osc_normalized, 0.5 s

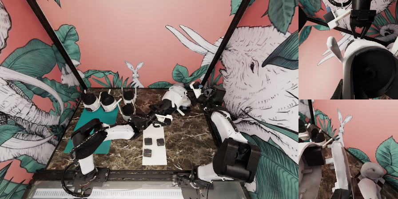R 445 -255 275, 71 66 -25, 70 -68 20, 14. L 348 -110 266, 69 -69 22, -4 -34 -94, 17. Camera -56 -34 795, 64 3 -77, 6 -100 1

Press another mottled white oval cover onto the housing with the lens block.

[0.031, 0.153, 0.005, -0.067, -0.043, 0.008, 1.00, 0.055, 0.062, 0.019, -0.057, 0.029, 0.110, 1.00]
